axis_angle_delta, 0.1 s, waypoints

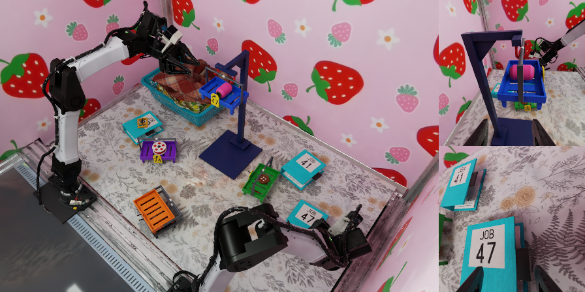R 393 -445 75, 69 36 -63, 2 -88 -47, 53. L 448 126 362, 17 -98 -14, -98 -16 -8, 45. Camera -173 -534 1025, 49 43 -76, 65 -76 -1

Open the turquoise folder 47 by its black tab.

right position: 0.0 -0.1 0.0; rotation: -0.23 0.81 0.54 0.2; gripper: 5.4
left position: -0.7 -1.0 -0.5; rotation: -0.27 0.69 -0.67 7.0; gripper: 4.5
